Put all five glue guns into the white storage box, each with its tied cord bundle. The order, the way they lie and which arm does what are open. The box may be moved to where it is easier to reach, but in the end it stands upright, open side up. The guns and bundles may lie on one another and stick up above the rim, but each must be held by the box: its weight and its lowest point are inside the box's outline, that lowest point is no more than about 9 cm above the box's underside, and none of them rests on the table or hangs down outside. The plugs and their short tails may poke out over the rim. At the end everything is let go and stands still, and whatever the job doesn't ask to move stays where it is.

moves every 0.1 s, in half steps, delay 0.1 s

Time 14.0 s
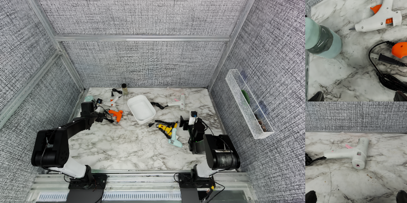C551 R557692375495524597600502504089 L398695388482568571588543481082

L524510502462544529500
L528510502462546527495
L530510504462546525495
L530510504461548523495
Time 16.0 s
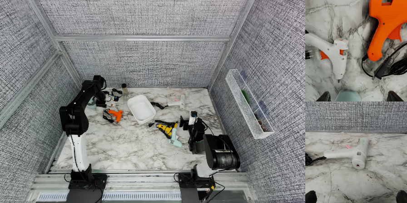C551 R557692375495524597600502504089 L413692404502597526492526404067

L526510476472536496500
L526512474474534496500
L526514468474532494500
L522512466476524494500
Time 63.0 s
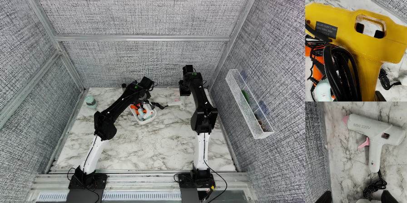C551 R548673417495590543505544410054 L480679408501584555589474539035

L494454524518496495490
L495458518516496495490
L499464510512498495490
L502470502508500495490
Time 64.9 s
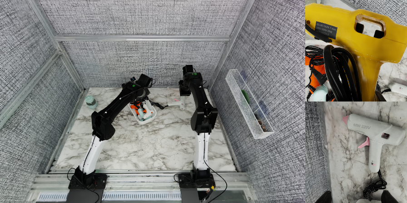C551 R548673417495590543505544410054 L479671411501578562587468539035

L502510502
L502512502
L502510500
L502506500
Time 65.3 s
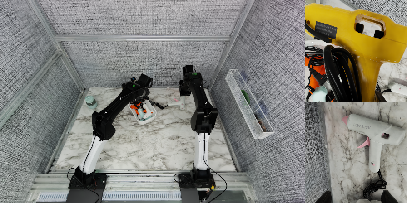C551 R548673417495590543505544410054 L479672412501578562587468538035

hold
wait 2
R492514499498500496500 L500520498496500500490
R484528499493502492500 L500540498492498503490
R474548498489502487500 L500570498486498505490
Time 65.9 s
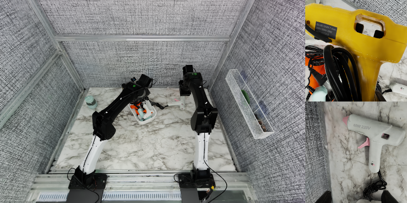C551 R548673417496590543505544410054 L479673411501579561587469538035

R462566499485502483500 L502592498482496507490
R462566497485504483500 L500598498482496507490
R462568495485506481500 L500604496481494509490
R465568492485508479500 L498598494482494507490
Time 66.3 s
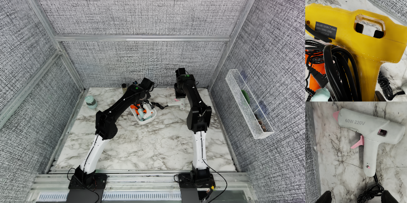C551 R542683418502593538508537408054 L480685412498583556588476540035

R477550492489506483500 L498566496488494505490
R483544491489506485500 L498552496490494503490
R489536489489506485500 L498546496492494503490
R495524492491506489500 L498536496494494500490
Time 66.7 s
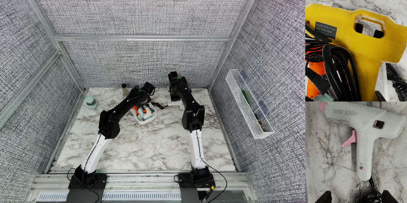C551 R537691418510594533509532406054 L480695411494586550589481542035

R497518488491504493500 L496526496494494500490
R501512486494502494500 L498514496496494500490
R503506486496502496500 L498512496
R501506488 L496512494
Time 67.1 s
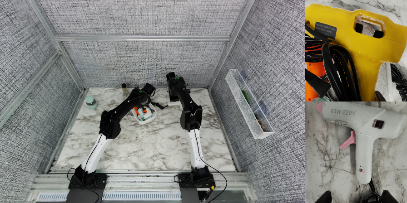C551 R537693418513594532508531405054 L480698411494587549588482543035

R501504488 L494510494
R499496492 L494510494496496500516
R500494494 L496510494496496500516
R498494494 L496510494496498500515
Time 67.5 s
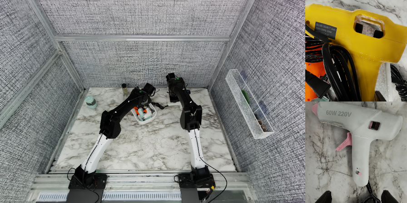C551 R537694417514594530508529405054 L480698412494587549588482544042

R500492496 L498510494
R500488498 L498508496
R500486500 L498508496
R500484502 L498508496
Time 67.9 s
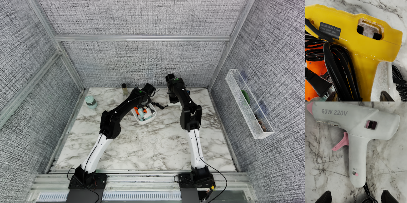C551 R537696416515595529508528404054 L480698411493587549587482545050

R500486502 L500508496
R500492502 L495486490
L493460484502502500500
L488428477
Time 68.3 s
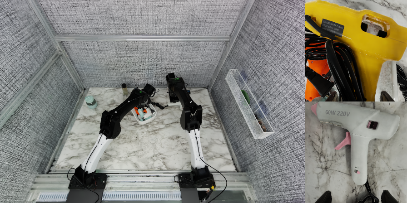C551 R537694417514594530508529405054 L479700410492588547587483546050

L484396471508502495500
L484362473512502493500
L487376481514502493500
L483382479512504493500
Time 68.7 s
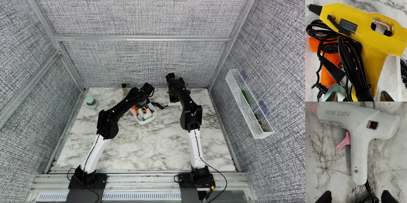C551 R537694417514594530508529405054 L476693406491588546588485546050

L474394470508506497500
L467394458504508500500
L476406466504508500500
L463420458500514500507
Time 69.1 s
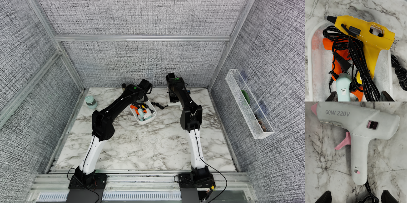C551 R537694417514594530508529405054 L474682402493588548588484544050

L450442447494520504507
L434452436490524507500
L449446459498520502500
L451444461498522500507
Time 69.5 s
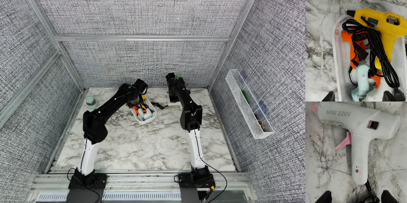C551 R537693417514594530508529405054 L466679394491591541592491539056

L453452457496526500507
L440464442490528505500
L453462455496524502500
L453460455496526502506
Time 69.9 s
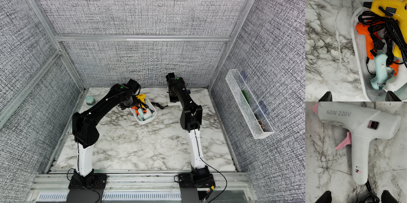C551 R537693417514594530508529405054 L457677387492593536595496531063

L450462449494528502506
L438466438490532503500
L449466451494526500500
L450466449494526500506
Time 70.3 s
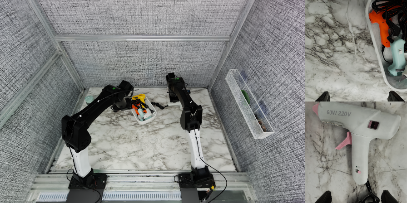C551 R537693417514594530508529405054 L449675379493595530598500520068

L450470445492530501506
L439474434488532503500
L450472447492526501500
L452470445492528501507
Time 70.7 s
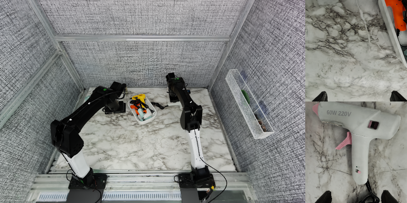C551 R537693417514594530508529405054 L440674372494597525599503510074

L450474441490532501507
L437480430486534501500
L450478443490528501500
L456476445492528499506
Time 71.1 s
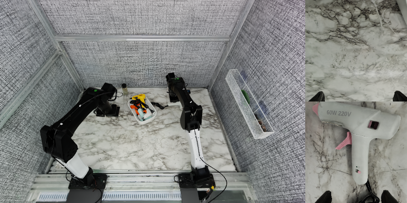C551 R537693417514594530508529405054 L431673364495598518600505498080

L462478448492528499506
L458482447492526499500
L461482451494524498500
L469482456496522496500
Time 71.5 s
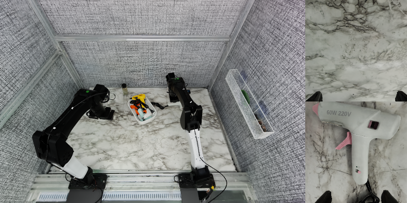C551 R537693417514594530508529405054 L424672358495599513599506488086

L484482469498518496500
L488484473500514496500
L490484475500514496500
L488484475500512496500
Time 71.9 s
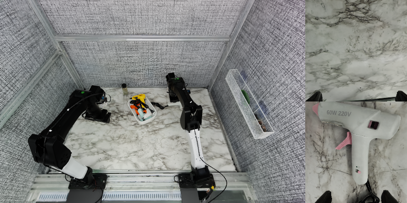C551 R537693417514594530508529405054 L421672354496599510598506481086

L486482475500510496500
L486482475502510496500
L488484475500510496500
L490484477502510496500
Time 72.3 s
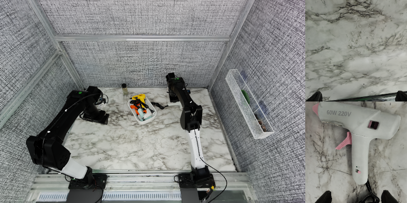C551 R537693417514594530508529405054 L418672352496600508597505478086

L495484482502508496500
L499484486504506496500
L501484488504504496500
L501484488504504496500
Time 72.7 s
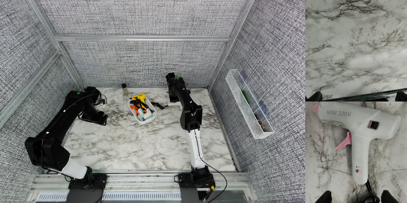C551 R537693417514594530508529405054 L417672351496600507597505475086

L501484488504502496500
L501484490504502496500
L501486492
L502492494
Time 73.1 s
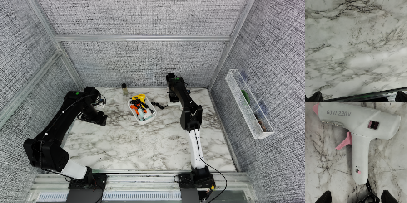C551 R537693417514594530508529405054 L417671350497600508597505475086

hold
hold
hold
hold
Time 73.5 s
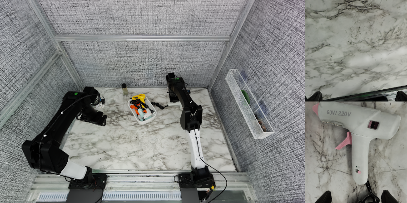C551 R537693417514594530508529405054 L417670350498600508597504474086

R502520504496498498500
R505540510
R509568515492498499500
R511588517490498499500
R513578515492498499500
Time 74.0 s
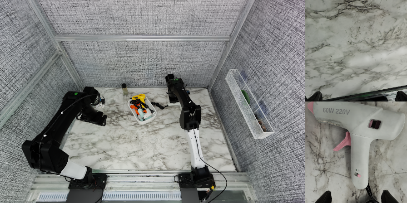C551 R537699418515595528508527404054 L417670350498600508597504474086

R515570517494498500500
R513560519496496500500
R511556517
R509558515
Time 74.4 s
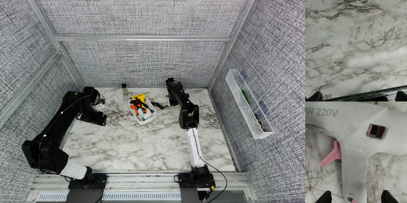C551 R539710420516596524508523403054 L417670350498600508597504474086

R505536512
R503518508
R500512502
R500512500
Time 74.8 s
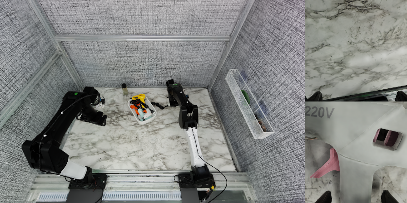C551 R540714422516596525508524403054 L417670350498600508597504474086

R502512498
R502512498
R502512498498498502460
R502512496498500500460
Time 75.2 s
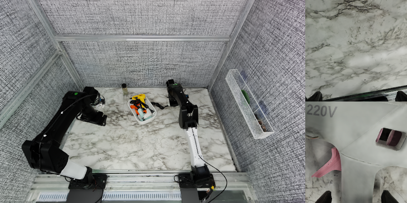C551 R540715422515596525509524403045 L417670350498600508597504474086

R502508496498500500464
R502508496498500500467
R502506496498500500467
R502506496498500500467
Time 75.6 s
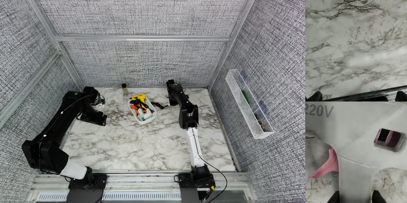C551 R540715422515596525509524403033 L417670350498600508597504474086

R502508496
R502508496
R500484498502500502490
R500460500506500502490
R500416500514498503490
R500370504522498502490
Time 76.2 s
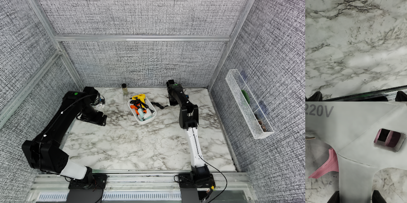C551 R540715422515596525509524403033 L417670350498600508597504474086

R498324506532496504490
R499328514534498504490
R499350518532498502490
R501338518536500504490
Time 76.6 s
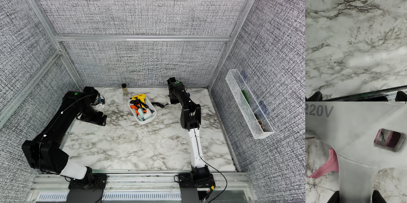C551 R539705421513595529510528405033 L417670350498600508597504474086

R499324514540496503490
R499336514538496503490
R499350514534498502490
R497332516540496503490
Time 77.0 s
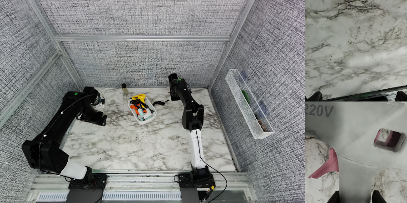C551 R539694421511593536512535407033 L417670350498600508597504474086

R483318513544486503490
R483328509540486503490
R485338509538490503490
R478324507542482503490
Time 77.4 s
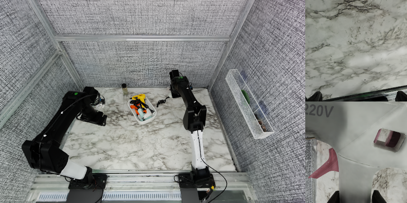C551 R538684421509590542515541410033 L417670350498600508597504474086

R478350507538484501490
R462332503542472501490
R464342502540478503490
R468358504536484504490
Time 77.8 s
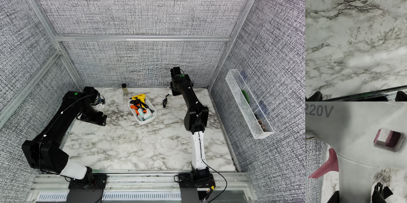C551 R537677421505588547522545414033 L417670350498600508597504474086

R458348503540476503490
R466362506538480503490
R452340501544470501490
R458344503542476503490
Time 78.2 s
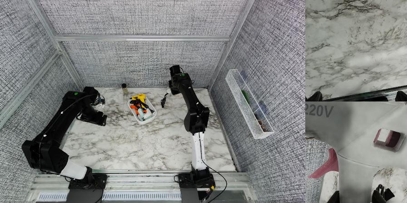C551 R533672420501587550531547417033 L417670350498600508597504474086

R466352504540482505490
R458342503544476505490
R466354502542480503490
R470356502540484505490
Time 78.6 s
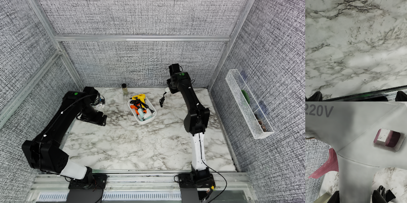C551 R529668420496585553539550423033 L417670350498600508597504474086

R458340499546476503490
R464350500544480505490
R468354502542484505490
R456340499548476505490
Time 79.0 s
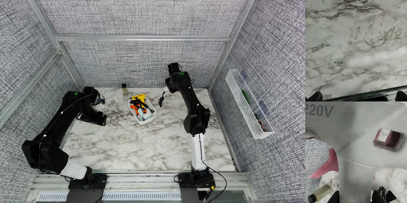C551 R525664419492583555546552428033 L417670350498600508597504474086

R464350500544480505490
R468354500544484505490
R456346497546476503490
R464352498546480505490
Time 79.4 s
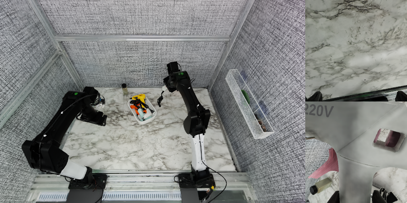C551 R522661418489581557553554434033 L417670350498600508597504474086

R468356500544484505490
R456346495548476505490
R464354496544480505490
R447352492548468501490
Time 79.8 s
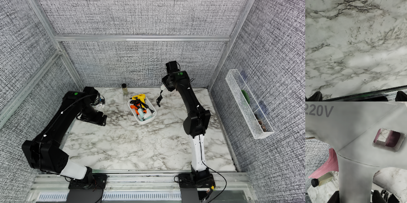C551 R518658417485579559559555441033 L417670350498600508597504474086

R455360493544476503490
R443352490548468499490
R455358493544476501490
R468360494542482505490
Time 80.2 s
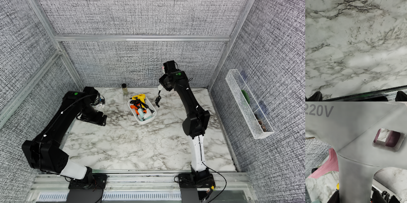C551 R513656416481578560568555451033 L417670350498600508597504474086

R457358493546476503490
R443362490548466497490
R447364490546470499490
R435364486548464497490
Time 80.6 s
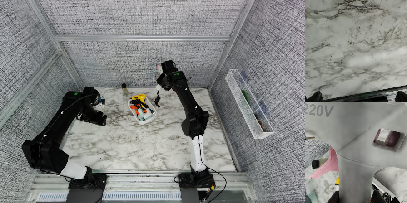C551 R508654415477576560576553462033 L417670350498600508597504474086

R437364488550464499490
R451364493548472503490
R460366495546478505490
R461370493544478505490
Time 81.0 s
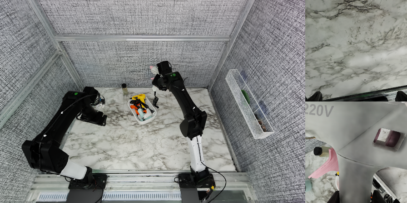C551 R501654413472575560584550477033 L417670350498600508597504474086

R459372491544476503490
R457372489542476505490
R457374489542478505490
R461374493541480507490
